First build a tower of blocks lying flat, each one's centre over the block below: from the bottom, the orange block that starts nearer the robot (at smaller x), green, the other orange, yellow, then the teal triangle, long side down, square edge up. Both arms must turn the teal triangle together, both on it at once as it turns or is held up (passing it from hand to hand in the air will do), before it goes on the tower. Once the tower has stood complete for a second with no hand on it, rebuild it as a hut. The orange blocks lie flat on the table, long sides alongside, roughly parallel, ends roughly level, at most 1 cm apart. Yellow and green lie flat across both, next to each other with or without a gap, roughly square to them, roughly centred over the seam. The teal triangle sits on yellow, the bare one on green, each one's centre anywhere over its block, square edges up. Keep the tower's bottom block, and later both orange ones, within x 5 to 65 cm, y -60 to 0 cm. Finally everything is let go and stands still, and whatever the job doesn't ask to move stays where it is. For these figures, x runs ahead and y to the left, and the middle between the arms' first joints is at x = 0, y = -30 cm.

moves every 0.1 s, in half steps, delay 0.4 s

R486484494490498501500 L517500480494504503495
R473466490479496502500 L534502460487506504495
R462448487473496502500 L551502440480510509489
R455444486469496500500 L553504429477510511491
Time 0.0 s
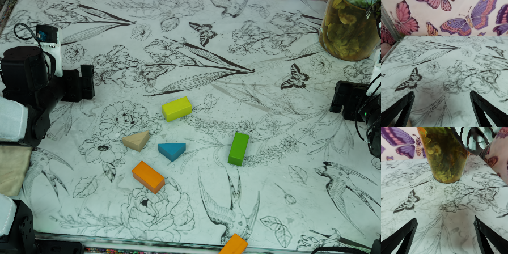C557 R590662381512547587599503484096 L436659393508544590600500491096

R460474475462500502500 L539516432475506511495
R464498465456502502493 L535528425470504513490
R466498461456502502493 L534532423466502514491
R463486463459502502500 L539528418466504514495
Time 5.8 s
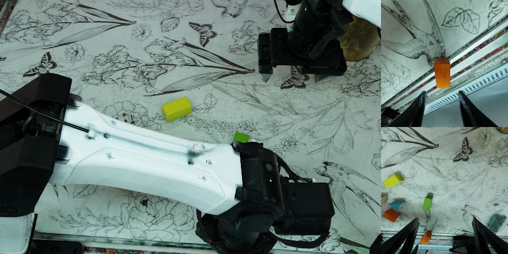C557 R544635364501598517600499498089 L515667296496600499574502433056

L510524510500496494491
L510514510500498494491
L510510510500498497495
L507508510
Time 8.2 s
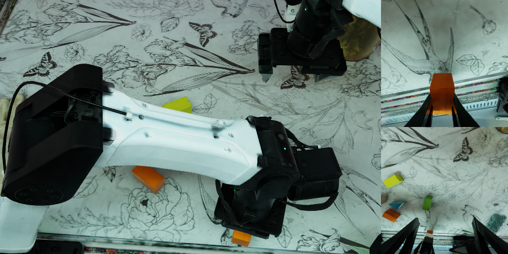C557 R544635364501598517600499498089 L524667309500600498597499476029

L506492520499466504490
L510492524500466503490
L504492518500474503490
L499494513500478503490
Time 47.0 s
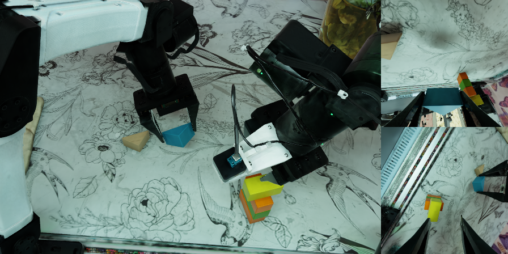C557 R522631321469594514451471582052 L496653347533586461593478530060

R490480524534496480500 L537428477474482466490
R490480524531496483500 L534436477474484469490
R482478518532492484500 L532438476476484470490
R487484516524496490500 L527448484483488475490
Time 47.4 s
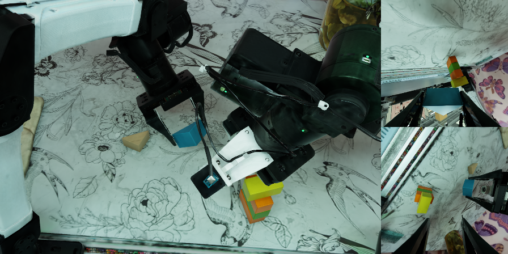C557 R518626323479593531440463571053 L502645342549571450586471543060

R490488516521496490500 L525454486487488476490
R490488516520496491500 L524458487490490476490
R486490511520494491500 L524460487490490476490
R486490511518494493500 L527460487491492477490
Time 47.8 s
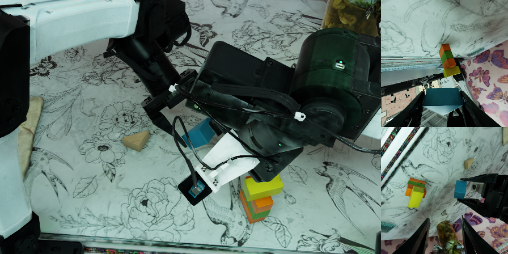C557 R515623325486590542434460564053 L505641339558560446580471553060

R487490510518494493500 L525460489491492477490
R486488511517494494500 L525460489491492477490
R487490510516494493500 L521462490493492479490
R489492509513496496500 L517462494497494480490
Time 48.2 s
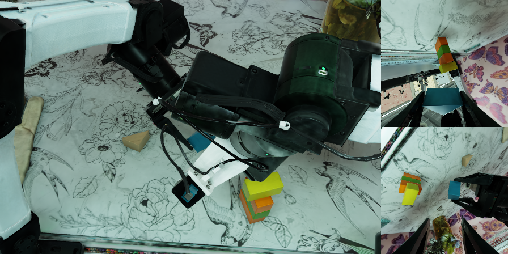C557 R514623327489587548432458560053 L507639337563555445576470558060

R494494506508498497500 L514464497500496483490
R496494504506498500500 L511466500501498484490
R497494503 L507468499500500486490
R497494503 L506468497501500487490
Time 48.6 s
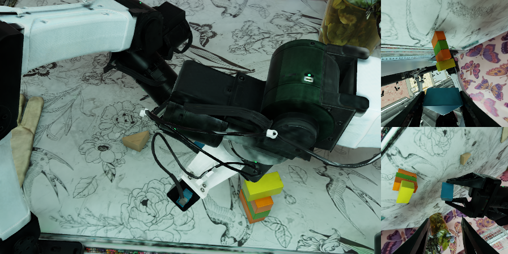C557 R512622328491584553428457555053 L509639335567549445573470562060

R497494503 L506470497501500487490
R496496501 L504472499503500489490
R496496501 L503480500503500492490
R497496500 L503492500
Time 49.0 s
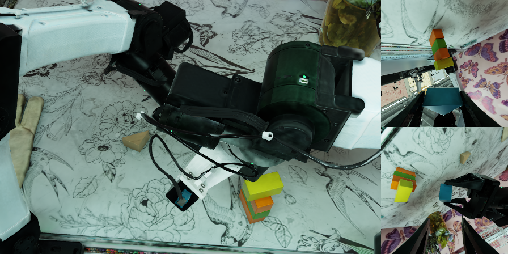C557 R512622328491584554428457554054 L510638335569547445571470563060

R497496500
hold
hold
hold
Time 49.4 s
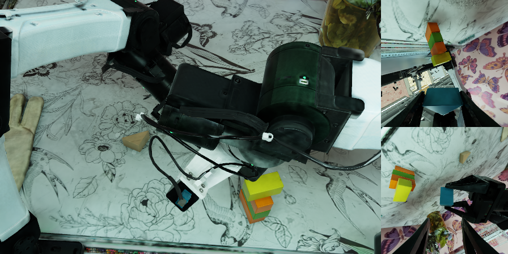C557 R512621328491583555427457553054 L511634335571544445570465563060

hold
hold
R499518510
R497532520501502499500
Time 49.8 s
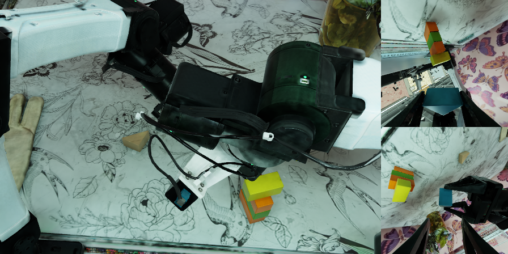C557 R512621328491583555427456553054 L511634335571544446570465563060

R497542525
R500544525
R500538525
R499536521
R502534518
R503536517
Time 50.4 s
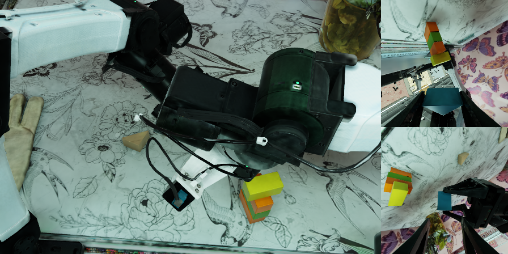C557 R510624330490582556428455552054 L511634335571544445570465563060

R504536516497502494500
R503536514496502496500
R503536514496502496500
R504534510494502494500
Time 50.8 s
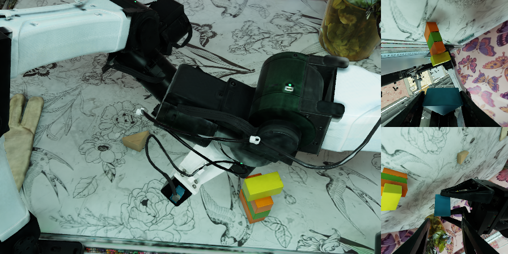C557 R510627333489581557428454552054 L511634335571544445570465563060

R506530506494502494500
R506528503494500494500
R507526501494502494500
R508526500494502494500
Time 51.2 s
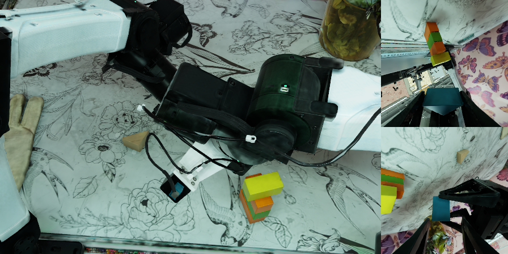C557 R509628334489581557428453552054 L511634335571544445570465563060

R508526500494502494500
R508522500494500494500
R503514500
R500506500
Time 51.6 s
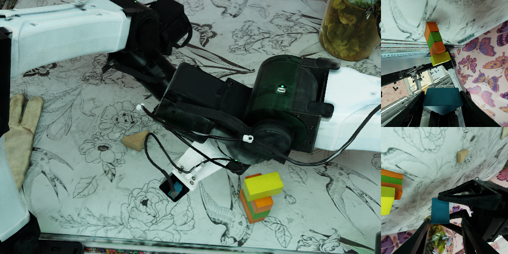C557 R509629335489581557428454552054 L511634335571544445570465563060

hold
hold
hold
hold
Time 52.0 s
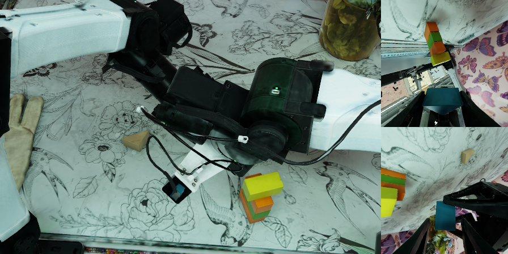C557 R510632335491583556427456553054 L511634335571544445570465563060

R501500501500502500479
R501502501500502500479
R501500501500500500460
R501500499500500500467
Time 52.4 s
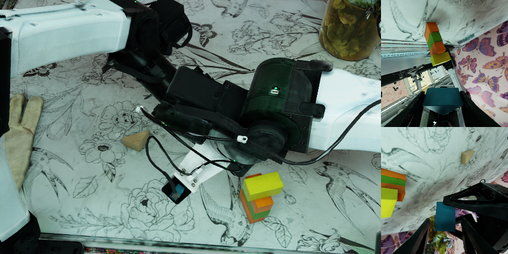C557 R510632335491583555427456553054 L511634335571544446570465563060

R501500499500500500472
R501500499500500500472
R501500499500500500472
hold
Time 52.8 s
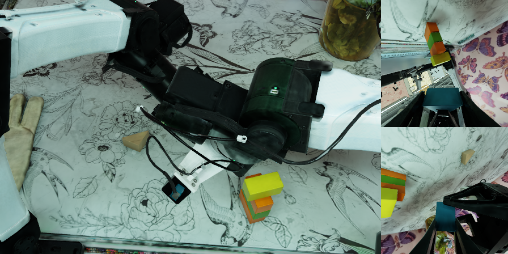C557 R510632335491583555427457553029 L511634335571544446570465563060

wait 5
L500498500499500499526
L499498501499500499526
L480488514499500499523
R500496500 L462476527
R501478487499502501490 L452470540504506499500
R507460473496504501490 L449474548510512499500
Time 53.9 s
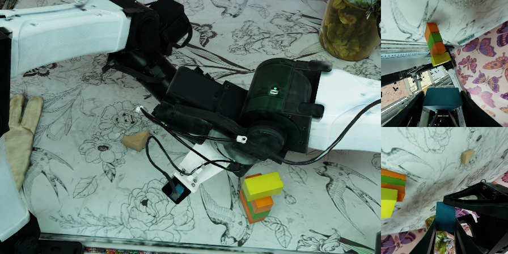C557 R510633335492583555427457553029 L511634335571544446570465563085

R518462467486516503490 L461502534518522501500
R527470465476524507490 L468524521524530504500
R538494464468532507490 L476540513530534504500
R544508464463534506490 L480544517533534504500
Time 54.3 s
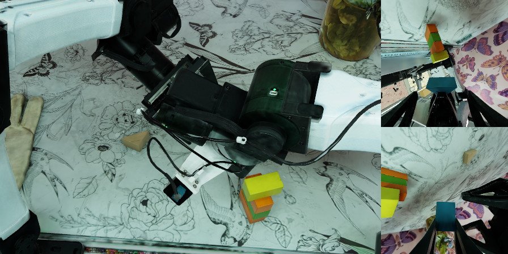C557 R512632334493584554427459555029 L506630341572545447569462561085

R544510467460538506490 L483546517537534503505
R542508469460538509490 L486546517537534503505
R539510469462538510490 L487548518537534503506
R538512467462538510490 L490550521537534503500
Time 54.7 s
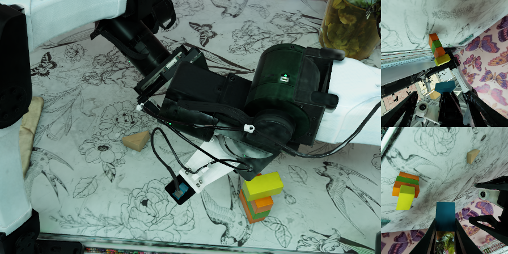C557 R516630329497590544435465567029 L503633344564552444577455546085

R525508472472526509490 L494538514528526503500
R525514472472524506490 L496534516527524501500
R523516474473522504490 L497532517524522501500
R524516476473522504490 L499532518524522501500
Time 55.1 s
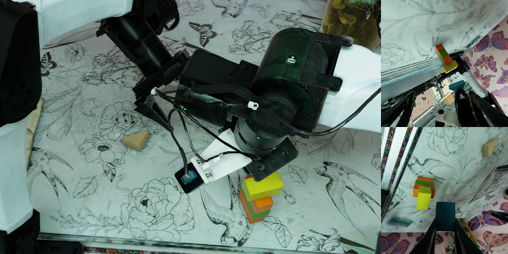C557 R522633326501596528450476583029 L501639347556562445582449526093

R517508480479516504490 L500526517518516501500
R513506482482514504490 L500524514516514499500
R511508483484514504490 L500520514514512500500
R513510484483514503490 L501522513514512500500
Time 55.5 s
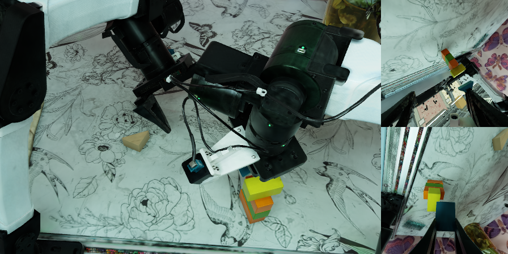C557 R526636324502599516461486591029 L500643347550568447584448512093

R513510484483514503490 L500524511513512501500
R511510486482514504490 L500524511513512501500
R510508484484512504490 L499522510510510501500
R506504486489508503490 L500520508507508501500
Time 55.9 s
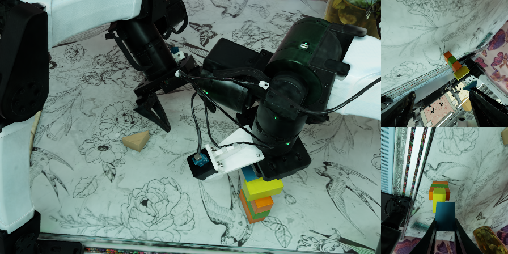C557 R527637322502600510466492594029 L500644348548571448585447506093

R500498489493504504490 L499518507504506501500
R500496492496502504490 L500516506
R501496493 L500516506
R501496493 L500516506
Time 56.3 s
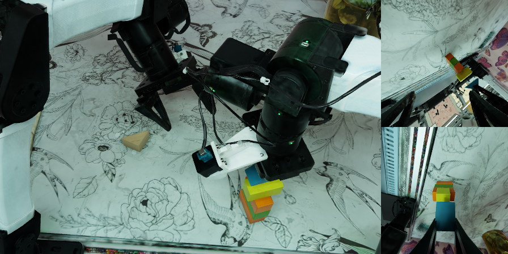C557 R529639321502600503472498596029 L500645349546573450584446500093

R501496496 L500514506
L500506503
hold
hold
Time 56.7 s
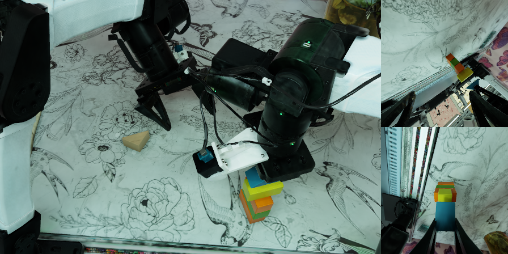C557 R529639320500600502473499596029 L500646349545574450585447498093

hold
hold
hold
hold
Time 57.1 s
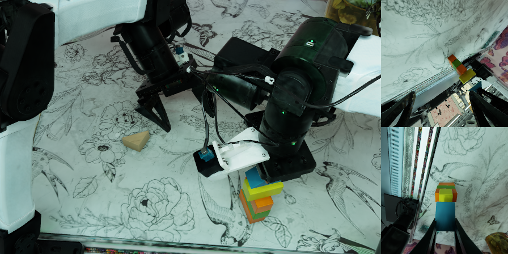C557 R529639320500600501473499596029 L500648349544574450585447497093

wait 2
R500510500500500497490
R503518500
R504524499
R503526500500498497490
R497516503
R494514506
R494516506
R494520506
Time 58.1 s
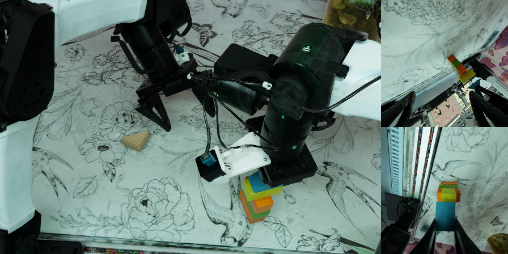C557 R531642319502600499473502596029 L500647349544574450585447497093

R494516506
R494510506
R494506506
R496504504
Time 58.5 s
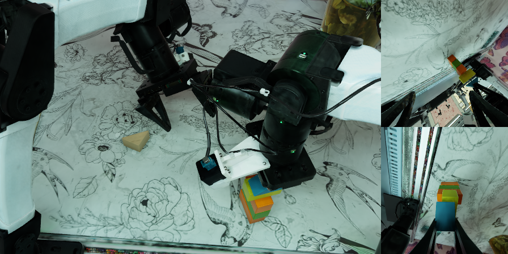C557 R531644319503600499474502596029 L500647349544574450585447497093

R496504504
R496504504
R497502503
hold
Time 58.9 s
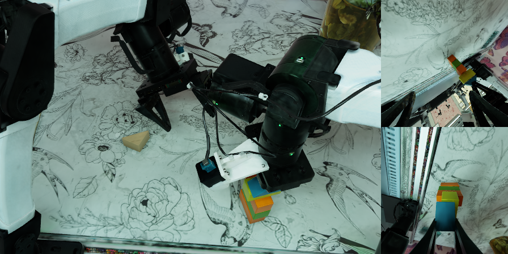C557 R531645319502600499474502596029 L500647349544574450585447497093

hold
hold
hold
R501504501501500499504
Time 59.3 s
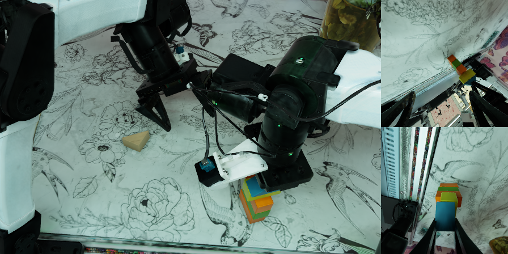C557 R530645319501600499474501596029 L500647349544574450585447497093

R501506501
R501504501500500500518
R501502501500500500518
R500474500500500500512
R500446500
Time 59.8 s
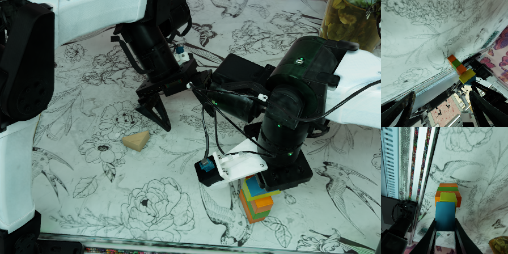C557 R530645320501600500474500596029 L500647349544574450585447497093

R499444501501514501500
R500458500503530503500
R507482496501544501500
R507490496501554504500
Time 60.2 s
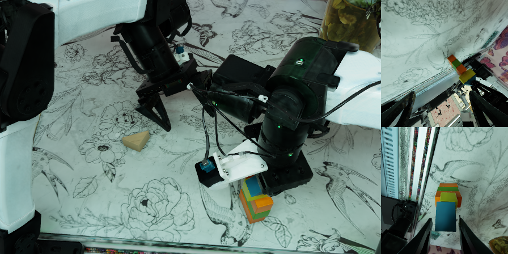C557 R530644320501600500473500596045 L500647349544574450585447497093

R504492499503558506510
R503496500503560506510
R500500503503562506517
R500500503504564507512
